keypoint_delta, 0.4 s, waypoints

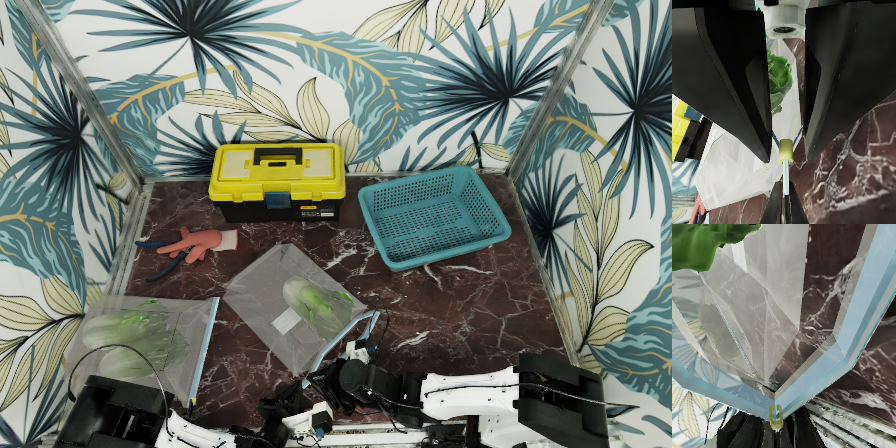R -40 910 214, -76 59 28, 43 78 -45, 22. L -76 922 206, 35 30 89, 41 80 -44, 3. Camera 996, 0 83 56, 100 -1 0

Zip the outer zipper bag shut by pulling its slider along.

R502500502510518490491484510 L500500500497497502501505499
